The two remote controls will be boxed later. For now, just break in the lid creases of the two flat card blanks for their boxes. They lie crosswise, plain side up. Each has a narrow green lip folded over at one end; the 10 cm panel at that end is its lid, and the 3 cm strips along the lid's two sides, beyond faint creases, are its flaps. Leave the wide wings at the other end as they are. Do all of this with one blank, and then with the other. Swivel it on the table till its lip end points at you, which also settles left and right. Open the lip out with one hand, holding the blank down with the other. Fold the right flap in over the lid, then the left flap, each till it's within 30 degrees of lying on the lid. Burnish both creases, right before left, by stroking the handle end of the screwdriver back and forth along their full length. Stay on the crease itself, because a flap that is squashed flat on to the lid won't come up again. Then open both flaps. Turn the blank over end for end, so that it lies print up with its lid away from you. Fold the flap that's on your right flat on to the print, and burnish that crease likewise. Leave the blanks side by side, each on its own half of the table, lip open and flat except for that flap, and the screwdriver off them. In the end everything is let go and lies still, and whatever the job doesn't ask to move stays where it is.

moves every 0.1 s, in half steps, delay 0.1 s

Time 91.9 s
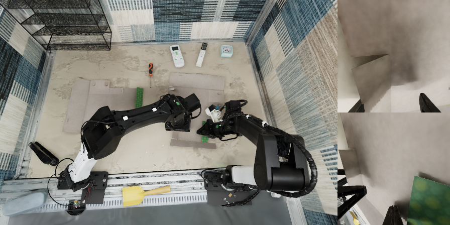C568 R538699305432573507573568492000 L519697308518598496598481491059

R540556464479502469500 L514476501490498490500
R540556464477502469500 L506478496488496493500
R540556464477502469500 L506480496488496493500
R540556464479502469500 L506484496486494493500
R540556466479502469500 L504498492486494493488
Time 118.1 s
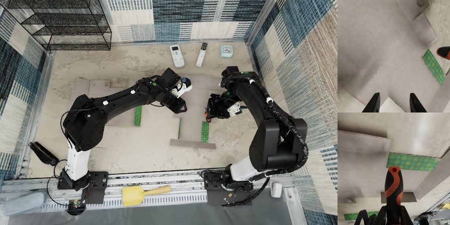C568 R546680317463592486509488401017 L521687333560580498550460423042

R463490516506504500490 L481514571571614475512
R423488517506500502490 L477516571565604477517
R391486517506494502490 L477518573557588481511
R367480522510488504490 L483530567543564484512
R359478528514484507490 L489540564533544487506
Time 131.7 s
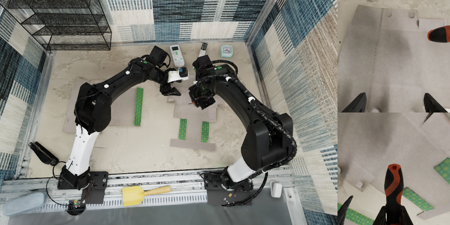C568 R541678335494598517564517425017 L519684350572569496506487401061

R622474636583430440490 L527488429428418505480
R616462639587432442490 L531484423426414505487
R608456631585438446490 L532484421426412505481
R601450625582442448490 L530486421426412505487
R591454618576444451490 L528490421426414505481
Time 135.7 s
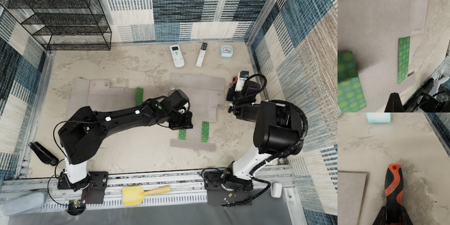C568 R588696363510559580599500488017 L531687307566575491575434492000

R499538488496500500490 L498554502
R499538486496500502490 L498556498498498502500
R500516494498500500514 L504536500
R500508496498500500506 L510522502498500502500
R503510488496500500518 L508520502
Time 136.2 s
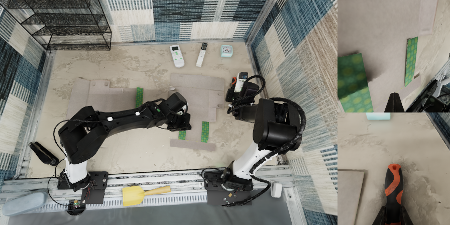C568 R588699364510559580599500488026 L529691307566575492574433491000

R503508482494502502510 L508520500
R503508470490502502512 L508520502
R502506460486502503505 L508522502
R502486450484502503500 L508520500
R503466444484502503500 L508520500
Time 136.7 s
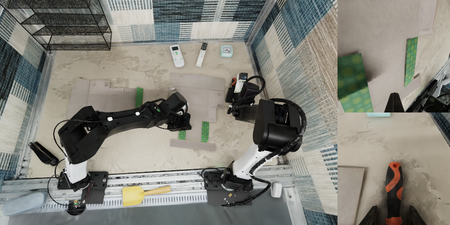C568 R587698361510562578599500488040 L530691307566575492574433491000

R491476440480502503500 L506518500
R481500433472504503500 L504512500
R468524410454506502507 L502504500
R461532390442508503507
R454518372438512503510
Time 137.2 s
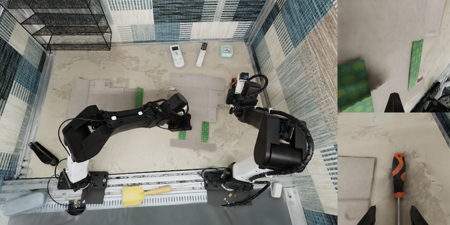C568 R582693352508572569599499489046 L530694308565575492575434492000

R456508364436514501507
R454502360436514501510
R454498358436516501507
R453494350434518501511
R449490346430518501507
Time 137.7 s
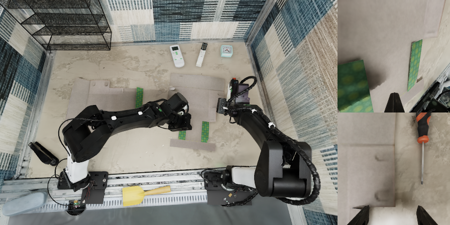C568 R570691332508590544599498487062 L530694308565575492575434492000

R445490339426518499512
R441490333422518498508
R437488353430514499512
R432486375440510499508
R448520412458504500507
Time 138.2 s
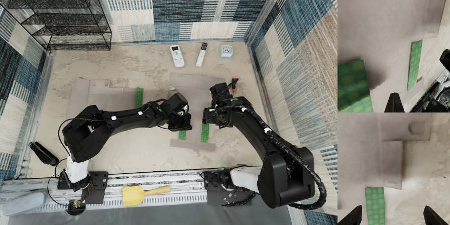C568 R551687311505599510599496487081 L530694308565575492575434492000

R467554436470500499500
R498562450478502497500
R514556459482502495500
R515528471488502495500
R513508479490502496500
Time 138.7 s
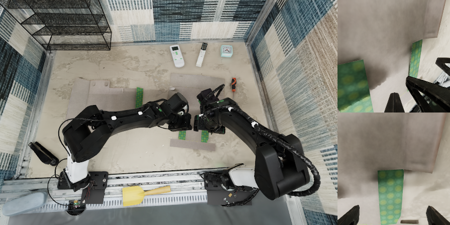C568 R548695307504600503599496489083 L530694308565575492575434492000

R513504477490502496500
R515504473488502495500
R515504473488502495500
R515504473488502495500
R515504473488502495500
R515504473488502495500
R513504473488502495500
R511504476490502496500
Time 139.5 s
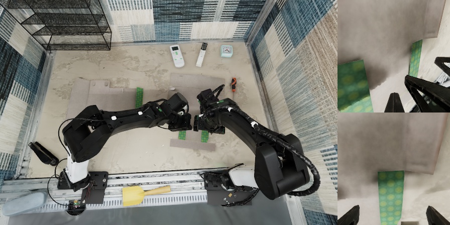C568 R548695306505600502599495489083 L530694308565575492575434492000

R509504482492502498500
R507504488
R502502494
hold
hold
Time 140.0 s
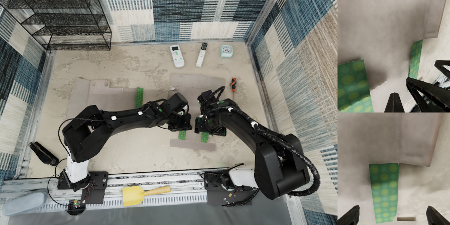C568 R550695304506600498599494488083 L530694308565575492575434492000

hold
R506508502502500498500 L502516494
R512516501 L502532490
R510520500 L500542494
R504520506502498498500 L496550498
R504516510504496496500 L490554496500498504500
R508516506502496492500 L486556495498498508500
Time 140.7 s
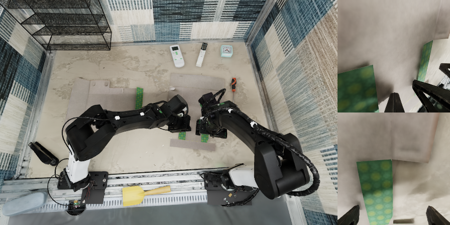C568 R551698302507600496599493487083 L530699307565576491575435493000

R520506507503498486500 L457578482493496524500
R532500511501498480500 L423612469484496541500
R542500504499498474500 L412622460482494547500
R552502496495498468500 L400634453478494553500
R552504492495498468500 L414620460482496547500
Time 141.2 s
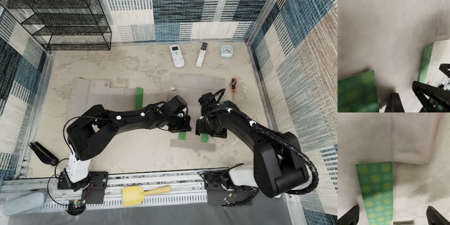C568 R551698302508600496599491487083 L530699307566575492574434493000

R553506488493498470500 L423608467484496541500
R546500492495498472500 L423608467484496541500
R540492498497496474500 L423608467484496543500
R540488496497496474500 L424608465484496543500
R536484494495496476500 L423608467484496543500
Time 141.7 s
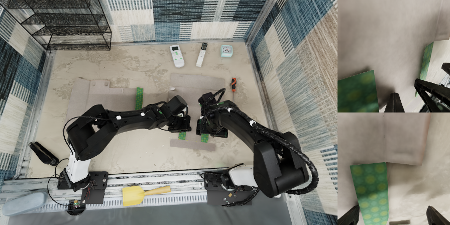C568 R553697302512599496598488487083 L530699307566575492574434493000

R528478495497496480500 L423608467484496543500
R526472497497496480500 L423608467484496543500
R510470506500496490500 L423608467484494543500
R491470516506496500500 L423608467484494543500
R473484517507496514500 L423608467484494543500
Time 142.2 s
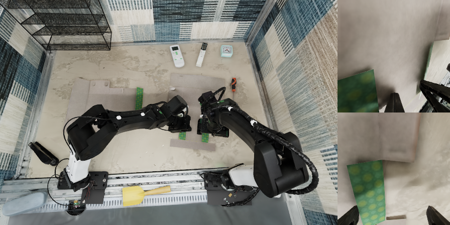C568 R554695302514599495598486487083 L531699307566575491574434493000

R453496520511498529500 L423608467484496543500
R461506518511498525500 L423608467484496543500
R477514517509498514500 L423608467484494543500
R496520510506498502500 L423608467484496543500
R506520508506496496500 L423608467484496543500
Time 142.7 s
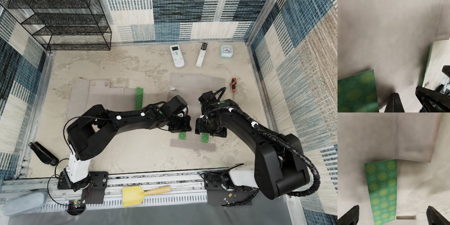C568 R550697302505600497599495487083 L531699307566575491574434493000

R514520505502496490500 L423608467484496543500
R524518503501496484500 L423608467484494543500
R530508509501498480500 L423608467484496543500
R535500514503498476500 L423608467484496543500
R544496510501498472500 L423608467484496543500
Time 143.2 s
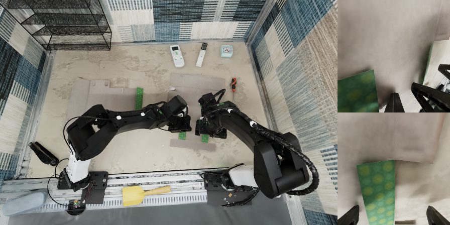C568 R551698302507600496599493487083 L531699307566575491574434493000

R552494506500498466500 L423608467484494543500
R548490504499496470500 L423608467484494543500
R540488500497496474500 L423608467484494543500
R534482498497496476500 L423608467484496543500
R528476497497496478500 L423608467484494543500
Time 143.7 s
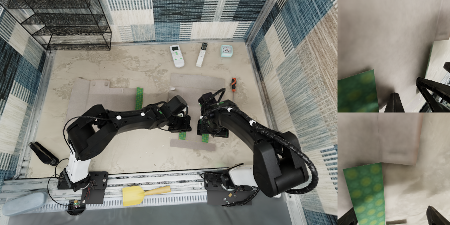C568 R554697302514599496598486487083 L531699307566575491574433493000

R532470499499496474500 L421608466484494543500
R536466504499496472500 L423608467484496543500
R540468506501496470500 L423608467484496543500
R544470508503498468500 L421608466484496543500
R542478508503498468500 L421608466484496543500
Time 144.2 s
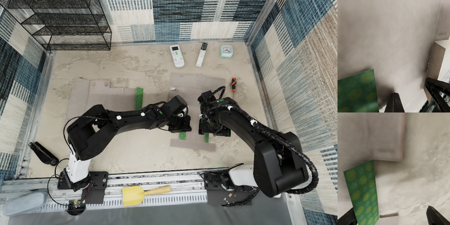C568 R558693302523597495596476488083 L531699307566575491574434493000

R538482512503498470500 L423608467484496543500
R536494508501496472500 L423608467484496543500
R536504504499496472500 L423608467484496543500
R532510503499496474500 L423606467484496543500
R528514503499498478500 L423606467484494543500
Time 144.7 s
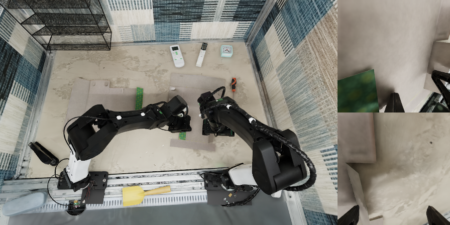C568 R563694302536593493592463488083 L531699307566575491574434493000

R524516503501498480500 L423608467484496543500
R520514505503498484500 L423608467484496543500
R516512505503498486500 L421608466484494543500
R516514503501496488500 L421608466484494543500
R516504503501496488500 L439588473488496534500
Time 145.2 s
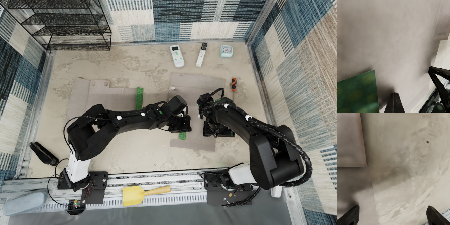C568 R564695301538592492591461488083 L531699307566575491574433493000

R516494503501496488500 L455570478491498526500
R516470491494496490500 L490512492500500504500
R517444479486496491500 L524454503507504484500
R484422493493494518492 L506450496502502496500
R449410518506490544492 L486446491498500508500
R410440532516486583473 L478436489499498514500
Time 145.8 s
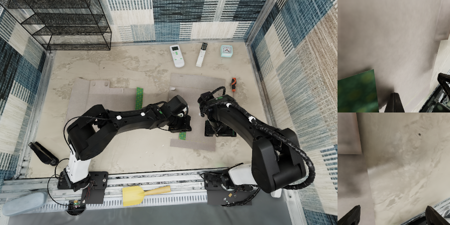C568 R562687301532594492594467489076 L530698307565576490576435494000

R386474535521482607477 L474426489503498516500
R387494529521482615465 L452454494510498539514
R388496531525482615477 L426488495513496563513
R404496536527486607468 L408498500522498583531
R416496540530490597479 L394500501526498597521
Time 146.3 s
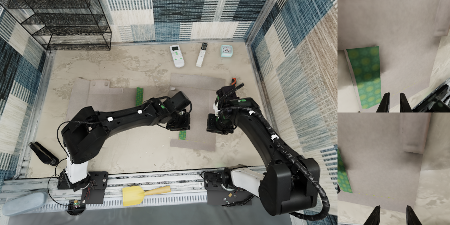C568 R548686303472596501595528488023 L524690307546589496588454494022

R440512535525494573477 L400498504528500599534
R461528530522496553488 L400502502527500601523
R479538517513496529500 L418506504526498591531
R492540506505496512500 L442502509527498577520
R492516510508494504500 L473524511524498553520
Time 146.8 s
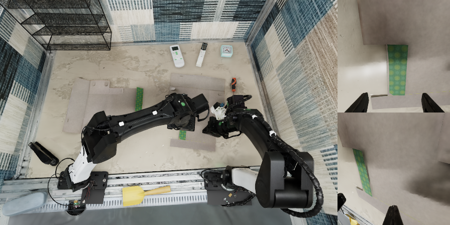C568 R543694303446584504583554485000 L520687309504599513599498489074

R493496516510494502500 L493546512519498533510
R493490518512494503500 L484556505509498522506
R493490518510494504500 L480550507503496512500
R495490518510494504500 L480526507504496508500
R495490518510494502500 L482510505504498508500
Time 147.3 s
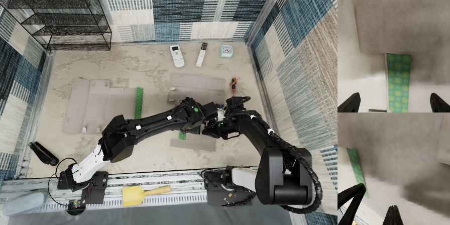C568 R543695303446584504583554485000 L520695309493598517599509488084

R493490516510494502500 L486496505504498506500
R493490516510494504500 L486496505504498506500
R495490518510496504500 L486496503504498506500
R495490516510496504500 L486496503504498506500
R495492514506498502500 L486496503504498506500
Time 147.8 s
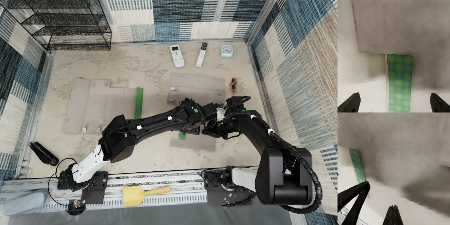C568 R543694304445584505583555489000 L520695309493598517599509488084

R496496508 L486496505504498506500
L486496503504498506500
L486496501502498506500
L490498502
L492498500
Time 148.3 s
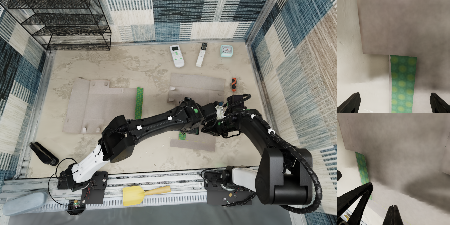C568 R543693305445583506583555490000 L519695310491598518599511490084

hold
hold
hold
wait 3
R498516500502500500500 L500506502
R494530502 L500514504502500498500
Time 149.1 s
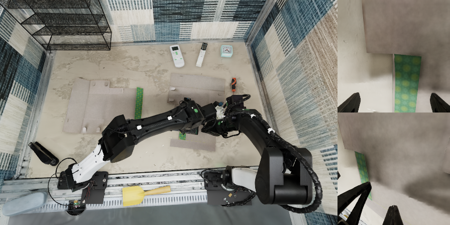C568 R543694305445583506583556490000 L518695310490598518599512490084

R498540500 L498522502
R502542494 L498528502
R509540488498502498500 L496524504504500500500
R513538485496502494500 L492522504504500502500
R524542467487504485500 L474522507504498510500
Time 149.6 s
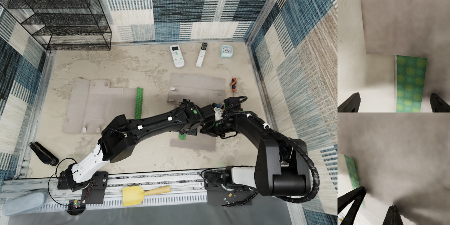C568 R542699306444583506582556490000 L517698310490598518599512490084

R538552446477504475500 L456522508503496518500
R541556438475502473500 L442522507503496524500
R543558428471502471500 L428522509503496530500
R541552438473502473500 L424524507500496534500
R536548446477502475500 L422524502498496534500
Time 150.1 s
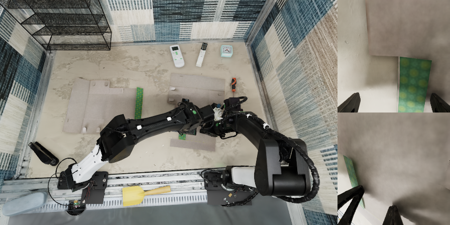C568 R542699306444583507582556490000 L516697310488597520599514491085

R536548448477502475500 L436516499497498530500
R536548448477502475500 L450506498497500526500
R536550446477502475500 L450500496497500526500
R536550446477502475500 L448494494497500526500
R536548446477502475500 L454492492497500526500
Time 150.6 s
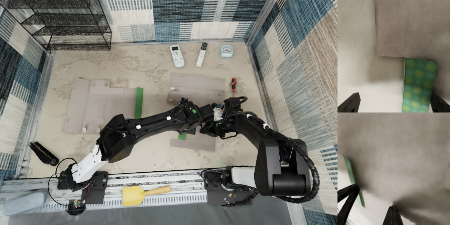C568 R542699306444583507582556490000 L515696311486597521598516492085

R538548446477502475500 L460486490497500524500
R538550446477502475500 L484486489497502512500
R538550446477502475500 L518496491498504496500
R538548446477502475500 L552506492495506480500
R536548446477502475500 L574508495493508468500
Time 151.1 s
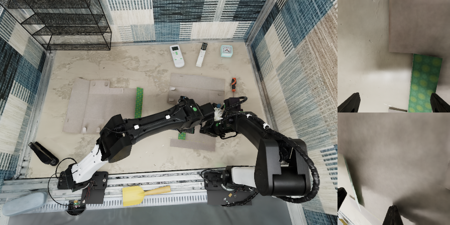C568 R542699306444583507582556490000 L513692311484596521598518492085

R536548446477502475500 L560522497493506474500
R538548446477502475500 L532540497493504488500
R538548446477502475500 L508546496496504498500
R536548446477502475500 L496554492
R538548446477502475500 L482556489498504510500
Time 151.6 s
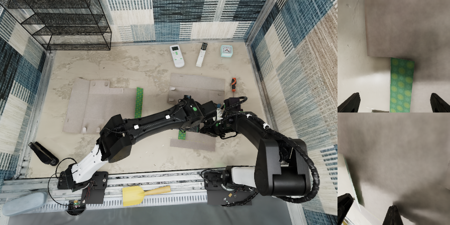C568 R542699306444583507582556490000 L518695311491598520599511492085

R538548446477502475500 L478546495499502512500
R538548446477502475500 L470532501501500516500
R536548446477502475500 L458528504501498520500
R536548446477502475500 L448524500499498524500
R538548446477502475500 L436524497497498530500
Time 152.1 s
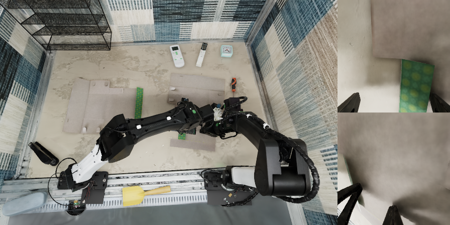C568 R542699306444583507582556490000 L515697311487597521599515492085

R538548446477502475500 L446510496497498526500
R538548446477502475500 L452498494497500524500
R536548446477502475500 L456490490499500524500
R536548446477502475500 L459482486499500526500
R538548446477502475500 L460480488501500524500
